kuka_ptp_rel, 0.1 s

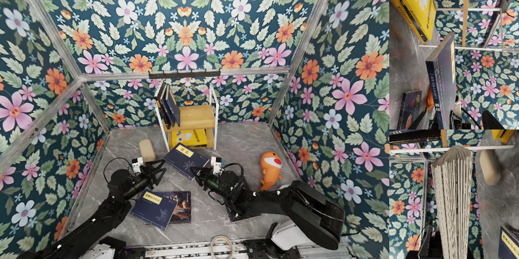R joints 46 84 24 58 -5 88, 275 -2 187, 63 77 -6, -1 -6 -100, 8. L joints -18 58 19 32 28 -89, 290 127 207, 69 -72 -13, 11 -7 99, 55. Camera -99 0 821, 70 -3 -71, -6 -100 -2

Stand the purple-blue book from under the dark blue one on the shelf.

R: PTP_REL {A1 0.03, A2 -0.28, A3 0.20, A4 0.25, A5 0.48, A6 0.21}
R: GRIP(0.0)
L: PTP_REL {A1 -0.36, A2 0.77, A3 -0.41, A4 2.01, A5 -0.58, A6 -0.30}
L: GRIP(55.9)
